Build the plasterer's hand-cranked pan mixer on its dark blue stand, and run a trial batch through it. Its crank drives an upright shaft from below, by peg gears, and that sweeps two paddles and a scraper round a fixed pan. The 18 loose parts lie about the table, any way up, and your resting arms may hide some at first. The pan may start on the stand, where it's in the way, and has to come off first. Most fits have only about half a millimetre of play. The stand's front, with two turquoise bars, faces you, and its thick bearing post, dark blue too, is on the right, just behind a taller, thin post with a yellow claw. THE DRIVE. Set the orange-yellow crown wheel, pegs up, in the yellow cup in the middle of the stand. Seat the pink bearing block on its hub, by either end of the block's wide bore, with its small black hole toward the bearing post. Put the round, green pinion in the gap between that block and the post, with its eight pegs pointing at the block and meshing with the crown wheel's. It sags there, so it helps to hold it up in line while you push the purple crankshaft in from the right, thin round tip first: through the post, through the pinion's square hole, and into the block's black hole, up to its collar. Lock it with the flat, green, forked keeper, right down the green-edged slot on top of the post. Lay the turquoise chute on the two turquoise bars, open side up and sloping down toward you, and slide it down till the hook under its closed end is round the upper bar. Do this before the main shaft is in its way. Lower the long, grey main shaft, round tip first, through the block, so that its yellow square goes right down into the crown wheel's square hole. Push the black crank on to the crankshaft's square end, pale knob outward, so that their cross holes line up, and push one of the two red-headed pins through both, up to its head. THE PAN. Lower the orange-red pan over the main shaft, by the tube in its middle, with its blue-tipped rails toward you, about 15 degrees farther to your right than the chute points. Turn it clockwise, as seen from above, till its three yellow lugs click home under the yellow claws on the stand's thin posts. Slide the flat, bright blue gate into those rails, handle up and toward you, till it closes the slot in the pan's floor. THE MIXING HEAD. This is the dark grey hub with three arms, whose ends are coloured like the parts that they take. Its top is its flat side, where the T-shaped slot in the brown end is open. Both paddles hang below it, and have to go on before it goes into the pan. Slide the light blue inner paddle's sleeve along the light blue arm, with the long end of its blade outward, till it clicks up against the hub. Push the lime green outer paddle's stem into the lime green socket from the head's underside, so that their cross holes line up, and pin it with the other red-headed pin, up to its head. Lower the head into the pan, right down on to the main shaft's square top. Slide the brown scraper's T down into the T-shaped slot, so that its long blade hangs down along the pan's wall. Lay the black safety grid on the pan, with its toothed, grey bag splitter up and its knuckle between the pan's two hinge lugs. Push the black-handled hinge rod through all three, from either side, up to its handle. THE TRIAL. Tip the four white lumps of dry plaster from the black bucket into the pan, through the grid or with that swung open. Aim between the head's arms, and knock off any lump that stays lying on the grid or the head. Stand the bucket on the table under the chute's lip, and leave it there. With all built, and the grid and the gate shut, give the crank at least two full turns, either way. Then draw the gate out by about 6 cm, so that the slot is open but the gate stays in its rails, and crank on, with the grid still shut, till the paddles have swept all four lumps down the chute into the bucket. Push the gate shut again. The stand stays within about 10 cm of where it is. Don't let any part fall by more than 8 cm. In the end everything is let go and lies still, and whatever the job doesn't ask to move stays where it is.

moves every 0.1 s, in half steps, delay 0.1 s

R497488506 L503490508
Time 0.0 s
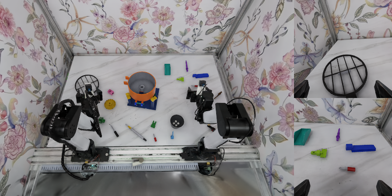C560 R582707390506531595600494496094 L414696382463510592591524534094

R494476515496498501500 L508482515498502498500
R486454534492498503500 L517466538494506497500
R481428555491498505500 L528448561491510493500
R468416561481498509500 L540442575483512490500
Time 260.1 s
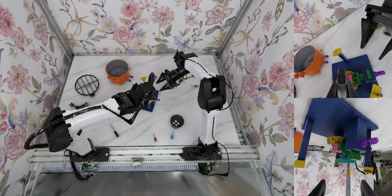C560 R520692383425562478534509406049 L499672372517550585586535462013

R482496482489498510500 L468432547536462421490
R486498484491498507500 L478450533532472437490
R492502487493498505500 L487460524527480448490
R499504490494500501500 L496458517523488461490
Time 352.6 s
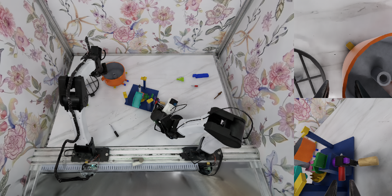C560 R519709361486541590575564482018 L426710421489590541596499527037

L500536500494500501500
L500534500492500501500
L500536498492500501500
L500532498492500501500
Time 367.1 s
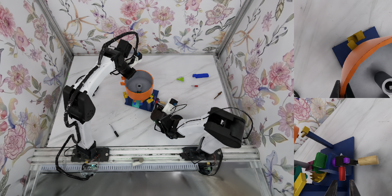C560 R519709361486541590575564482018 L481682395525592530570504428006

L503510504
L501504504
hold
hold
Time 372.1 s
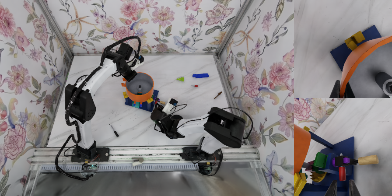C560 R519709361486541590575564482018 L482687396527592529563506423007

L504506503494520503500
L504506501494520503500
L504506499494520503500
L502506500494520503500
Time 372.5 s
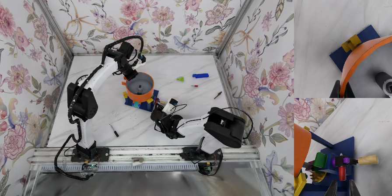C560 R519709361486541590575564482018 L484687397529592527556506417007

L504506499494520503500
L504506497494522501500
L506506497494522501500
L508506497494522501500
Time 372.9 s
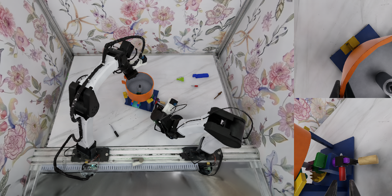C560 R519709361486541590575564482018 L485687398531592524550506413007

L505506495494518501500
L505506495494516501500
L505506495496514501500
L503506496496512501500
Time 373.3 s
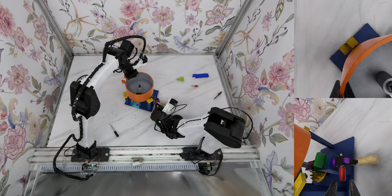C560 R519709361486541590575564482018 L485687398531592523547506412007

L503506496496512499500
L501506496496512499500
L503506496496510499500
L503506496496508501500
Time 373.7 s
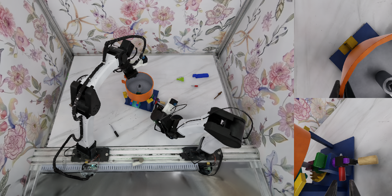C560 R519709361486541590575564482018 L486687398531592521545506411007

L503506496498506500500
L501506496498504500509
L499504496
L499506496
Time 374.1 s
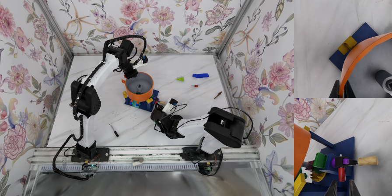C560 R519709361486541590575564482018 L486687398532592520542505409008

L499506496
L497506496
L497506496
L499504496
L499506496
L498504498
L498504498496498501515
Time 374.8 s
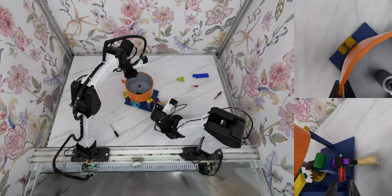C560 R519709361486541590575564482018 L486687398533592520541506409008

L497504496496498501515
L498502498498494500509
L496488503502494500500
L499480506506494497500
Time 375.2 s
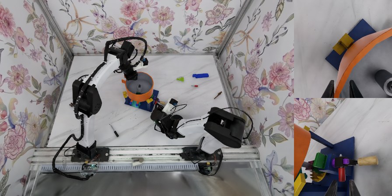C560 R519709361486541590575564482018 L486691397532593516539502408022

L499476508506494497500
L499458506506494497500
L499438506508496499500
L501424506508498499500
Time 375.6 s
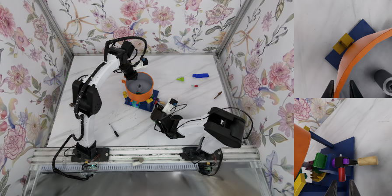C560 R519709361486541590575564482018 L486689397532593516541502409022

L498430502
L494466497
L491502493493498505500
L491522493489498508500
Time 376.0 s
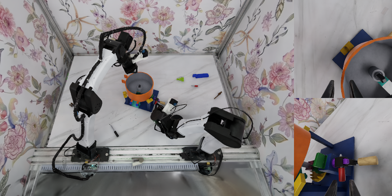C560 R519709361486541590575564482018 L487676398535591522541507409022

L496520499493498505500
L498516502497498504500
L499508504
L497506506
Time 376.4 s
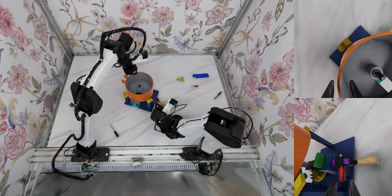C560 R519709361486541590575564482018 L486678397533592519541504409022

L497506506
L499504504
hold
L500494502
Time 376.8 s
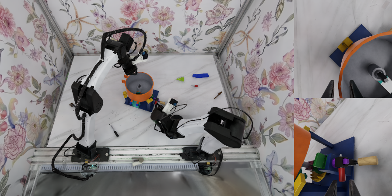C560 R519709361486541590575564482018 L486679397532593519542504409022

L500494502
L500496500
hold
hold
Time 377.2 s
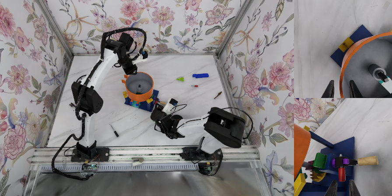C560 R519709361486541590575564482018 L486678398532593519542505409022

hold
R499482494500500500518
R501464490500500498518
R512424498501506490510
R522390513502512482500
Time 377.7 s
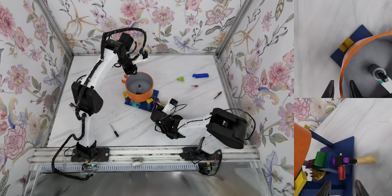C560 R519707360486542590576563483035 L486679398532593519542504409022

R546380546501520460500
R570392571498524438500 L500496502
R594426601489526417500 L502494502
R600450614482522408500 L502494502
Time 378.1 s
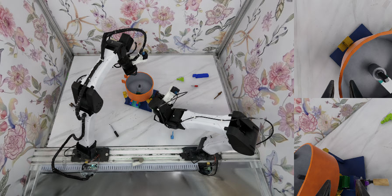C560 R522685369498540592580556478035 L486679397532593519542504409022

R603480622472516407500 L500494502
R601494624464512412500 L500494502
R601508620458504423500 L500494500
R596516618453498432500 L500494500
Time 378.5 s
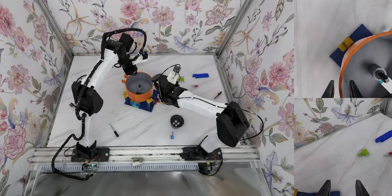C560 R538680391528545585591517461035 L486679398532593519542504409022

R598534612446490445500 L500494500
R597546608440484456500 L500494500
R599562596433476468500 L500494500
R600572586431470479500 L500494500
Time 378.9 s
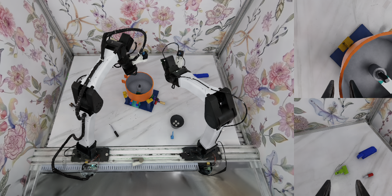C560 R556684411543555572590483460035 L486679398532593519542504409022

R602586567425460494500 L500494500
R602598553420454508500 L502496500
R592602528423450526500 L502494500
R577602506427448540500 L500496500
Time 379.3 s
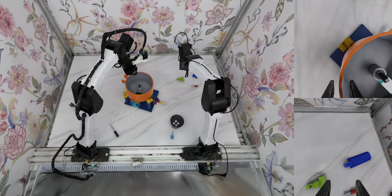C560 R577696425538575554593469478035 L486679398532593519542504409022

R549592486438452549500 L500496500
R525580477448456551500 L500496500
R496566472463464543500 L500496500
R483554478474472536500 L500496500
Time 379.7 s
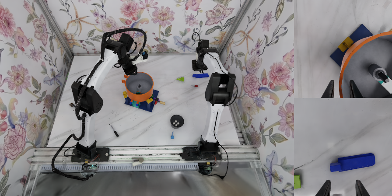C560 R592709427514593535599485500035 L486679398532593519542504409022

R475534481483482524500 L500496500
R477516491492488517500 L500496500
R483506492495492511500
R487502494497494508500
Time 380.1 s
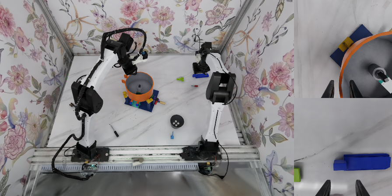C560 R590714425503596529600495508035 L486679398532593519542504409022

R489502493497496508500
R489502493497496506500
R491502495497498506500
R495502495
